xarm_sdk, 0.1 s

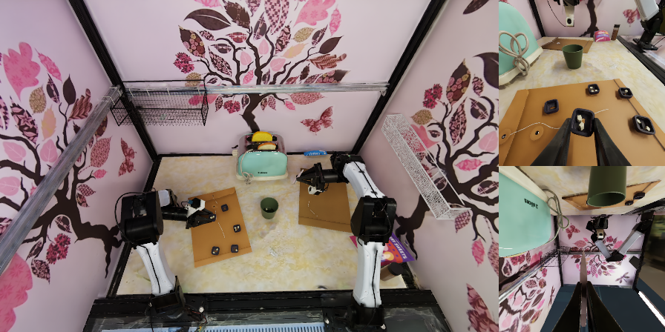R 457 -125 217, -3 99 -16, -100 -3 1, 9. L 322 248 78, 14 -92 -36, -99 -15 0, 31. Camera -85 39 907, 65 5 -76, 8 -100 0
right.set_servo_cartesian([456.6, -125.2, 217.1, 176.0, 80.6, -92.3])
right.set_gripper_position(83)
left.set_servo_cartesian([322.4, 248.1, 77.7, 179.8, -69.1, -81.1])
left.set_gripper_position(287)

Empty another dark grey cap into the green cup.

right.set_servo_cartesian([456.7, -125.2, 217.2, 175.9, 80.6, -92.4])
right.set_gripper_position(0)
left.set_servo_cartesian([328.4, 212.5, 109.8, 181.1, -68.1, -89.7])
left.set_gripper_position(185)
